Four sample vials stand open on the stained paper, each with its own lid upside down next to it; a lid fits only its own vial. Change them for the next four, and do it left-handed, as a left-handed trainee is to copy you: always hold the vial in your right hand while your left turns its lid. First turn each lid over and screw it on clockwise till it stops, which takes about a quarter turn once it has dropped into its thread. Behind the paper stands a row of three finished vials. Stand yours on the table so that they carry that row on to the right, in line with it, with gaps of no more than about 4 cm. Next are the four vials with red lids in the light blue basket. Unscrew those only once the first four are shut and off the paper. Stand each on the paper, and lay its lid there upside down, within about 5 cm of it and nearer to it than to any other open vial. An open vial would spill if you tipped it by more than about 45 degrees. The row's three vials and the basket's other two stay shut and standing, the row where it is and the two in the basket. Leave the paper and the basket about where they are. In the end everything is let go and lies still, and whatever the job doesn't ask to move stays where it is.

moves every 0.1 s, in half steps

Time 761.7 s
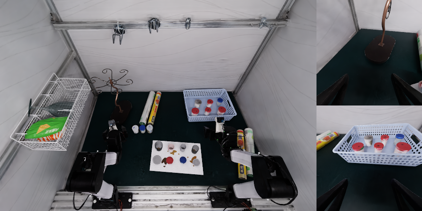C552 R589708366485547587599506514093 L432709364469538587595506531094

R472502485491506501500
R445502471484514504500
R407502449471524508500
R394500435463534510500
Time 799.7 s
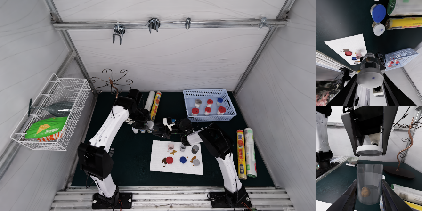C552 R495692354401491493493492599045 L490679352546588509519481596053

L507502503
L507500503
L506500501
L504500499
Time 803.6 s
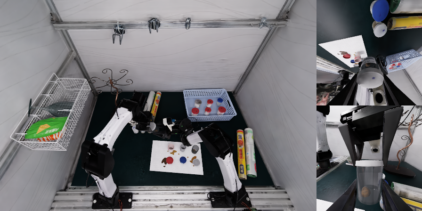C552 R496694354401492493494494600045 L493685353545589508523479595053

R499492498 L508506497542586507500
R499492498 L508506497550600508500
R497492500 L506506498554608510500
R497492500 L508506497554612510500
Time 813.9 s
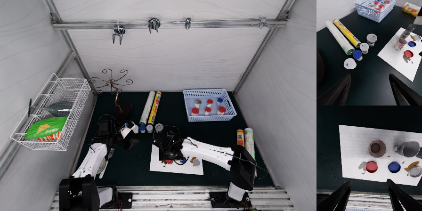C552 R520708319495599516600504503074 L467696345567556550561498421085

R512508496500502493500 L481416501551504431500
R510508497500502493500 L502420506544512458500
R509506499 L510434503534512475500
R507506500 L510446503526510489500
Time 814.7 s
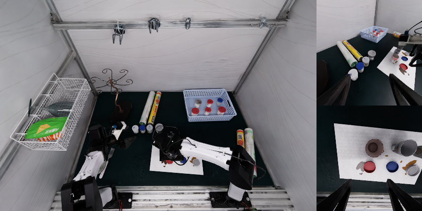C552 R521709318498599515600501502074 L466687346578527556558498419085

L500488500507502500500
hold
hold
L500504500
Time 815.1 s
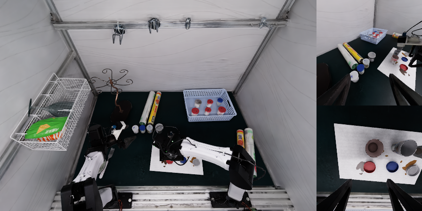C552 R521709318499599515600501502074 L466685345579526556558500418085

L498506501
L498506501
L498506501
L500506500
L500504500
L500504500
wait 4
R498514501
R499530498
R499550498
R494562499
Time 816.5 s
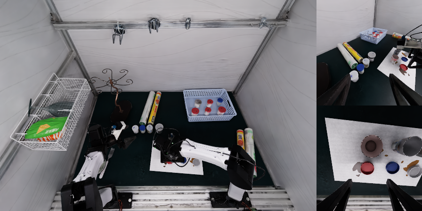C552 R523714317500599514600499502074 L466686345579526556558500418085

R488562501
R484558504504500505500
R483546507505500506500
R483538510505500506500
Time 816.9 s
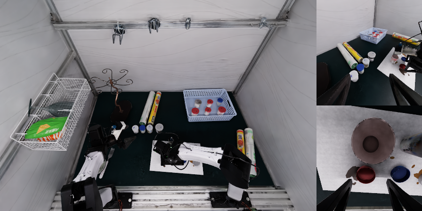C552 R523723316500599514600499503074 L466686345579526556558500418085

R484526509504500505500
R487520509
R490512507
R494508505
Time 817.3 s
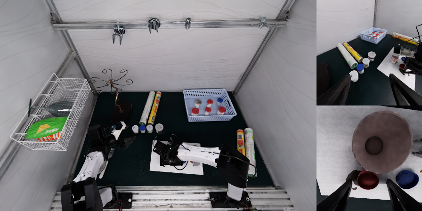C552 R522725317499599515600501503074 L466686345579526556558500418085

R495506504
R497506502
R498506501
R498506501
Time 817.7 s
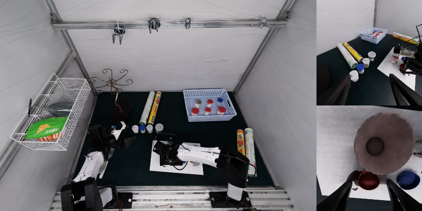C552 R521725317498599515600501503074 L466686345579526556558500418085

R500504503
hold
hold
hold
hold
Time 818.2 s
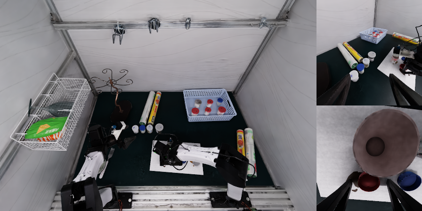C552 R521726317499599516600501503074 L466686345579526556558500418085

R500500500501500502460
R500500500500500500460
R500500500500500500478
R500498500500500500493
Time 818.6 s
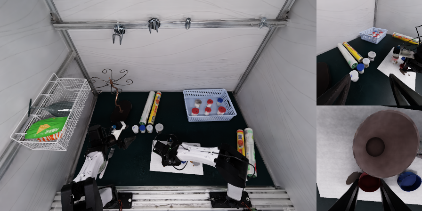C552 R521726318499599516600501503042 L466686345579526556558500418085

R500498500500500500493
R500498500500500500493
R500474500 L529498489502510496500
R500452500 L559496480505518489500
R500416500500500503490 L602490466510532480500
R497384502500500507490 L628482459512542472500
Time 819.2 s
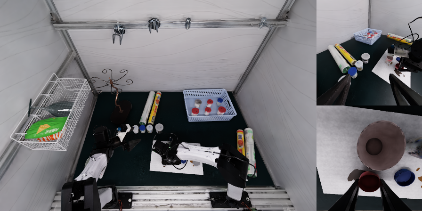C552 R521722318500599515600500503042 L476688341585522547549498413085

R492376513497496534490 L637468461518546467500
R491382521495494558490 L634460463520546466500
R489402530489488584490 L602454471521536470500
R476418535488484603490 L571448479521526475500
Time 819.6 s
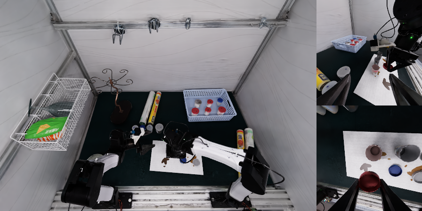C552 R523706322475596514597525500042 L496688336596509527527495404085

R452424537488476617490 L535452490519514482500
R433412541492472629490 L517464493513508488500
R423396543498468637490 L507476493509504491500
R423378543503468641490 L505484494505504494500
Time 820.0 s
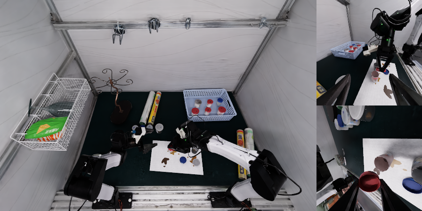C552 R521704330430571506571571495042 L499684336597502525525500403085

R428364540507468640490 L504492492502504496500
R435360537509470639490 L504496492
R450374526510472616490 L504498492
R466382517512474599490 L504500495
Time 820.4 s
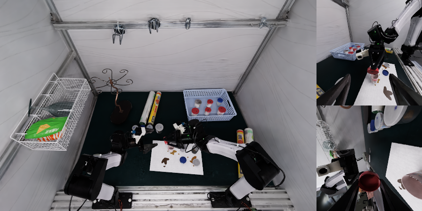C552 R513696336404528501528596493042 L499683335597500523523500403085

R481392508516478577490
R492406499518482556490
R500422490520484538490
R502434486520488525490
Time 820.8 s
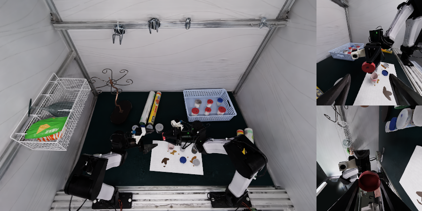C552 R510689339400505498505600495042 L500683335597500523523500403085

R503452488516490516490
R505468489513492511490
R505476489510492507490
R504480492510494507490
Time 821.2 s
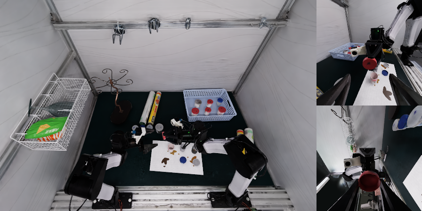C552 R511685338400501495501600498042 L500683335597500523523500403085

R504486495508496504490
R503492498
hold
hold
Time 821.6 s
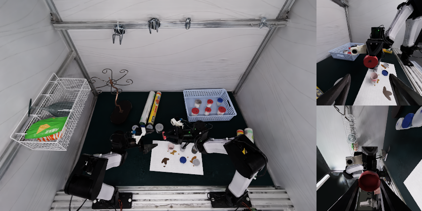C552 R511684337400499493499600501042 L500683335597500523523500403085

hold
hold
L514500502
L528498505
L543496508
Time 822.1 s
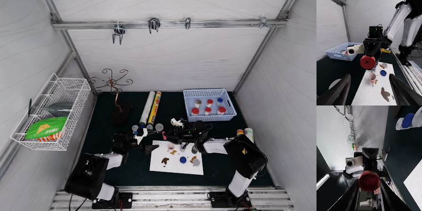C552 R511684337400499493499600501042 L503684333598501520520499402085

L548490519
L545484529504492499500
L539482534506490498500
L526484533506490498500
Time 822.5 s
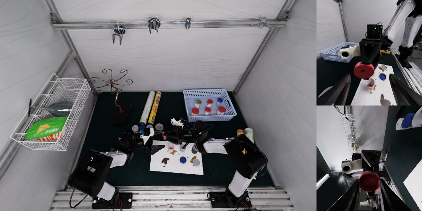C552 R511684337400499493499600501042 L510684333598502518518498402085

L518486529506490498500
L510482525506492498500
L505480521506494498500
L501480519506494498500
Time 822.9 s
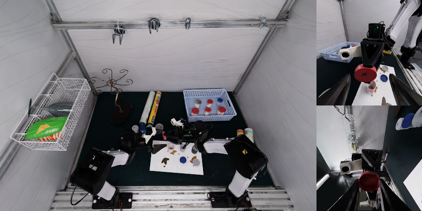C552 R511684337400499493499600501042 L512685335598502520520497402085

L500482517506494498500
L502482516506494498500
L502482516508496497500
L502482513508496497500
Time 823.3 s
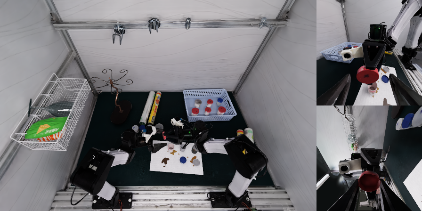C552 R511684337400499493499600501042 L512684336598502521521498402085

L500488507506498498500
L500494503
L498496501
L498496501
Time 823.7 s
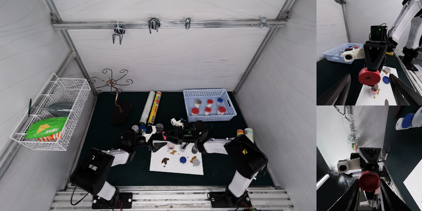C552 R511684337400499493499600501042 L512683337598501522522499402085

L500496500
hold
hold
hold
hold
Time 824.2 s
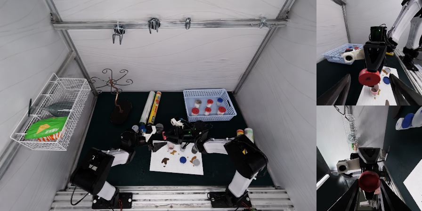C552 R511684337400499493499600501042 L512682337598501522522500402085

L500500500500500500460
L500500500499500498460
L500500500499500498468
L500502500497500500488
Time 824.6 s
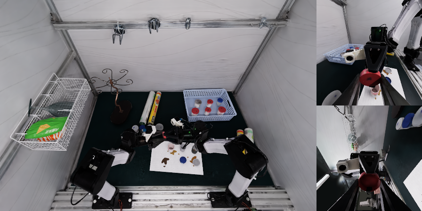C552 R511684337400499493499600501042 L512682337597500523523501403042

L500502500497500500493
L499502498498500501493
L499502498498500501493
R500500500500500500540
R498500501500500500540
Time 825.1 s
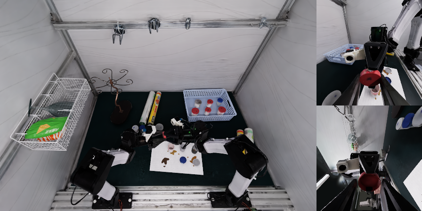C552 R511684337400499493499600501067 L512682337597500523523501403042

R500500500500500500529
hold
hold
hold
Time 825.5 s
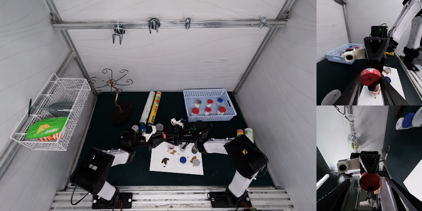C552 R511684337400499493499600501082 L512683337597501523523500403042

hold
hold
R512500503 L485496496
R526500506 L471496494
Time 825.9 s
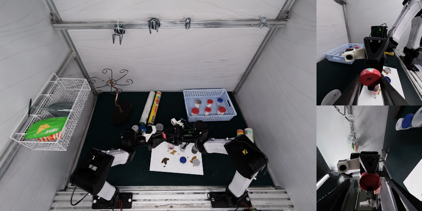C552 R512684338400500494499600501082 L511682337597501523523500403042

R548500512506502498500 L449504487495498506490
R564500513515500497500 L433518482486494515490
R582502522541502492500 L420542478469484539504
R596508527564504486500 L416566476450476561500
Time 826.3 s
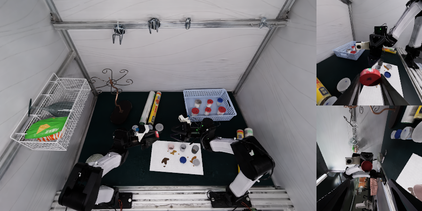C552 R523683343400502500502599512082 L501680336595508530530500405042

R605514533586506480500 L410592478431468579490
R611520534599506476500 L401616482416458595490
R608520538607504475500 L382634476403448609504
R610520539612504474500 L367640465398444618500
